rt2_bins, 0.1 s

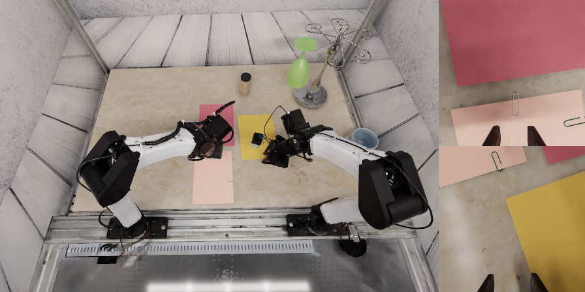R 235 -151 52, 12 49 -86, 96 -29 -3, 33. L 271 54 47, 35 -7 -93, -14 -99 2, 22. Camera -122 9 825, 47 1 -88, -1 -100 -2

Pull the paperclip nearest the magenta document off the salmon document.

0 129 140 128 131 127 137 165 122 133 127 121 133 134 197
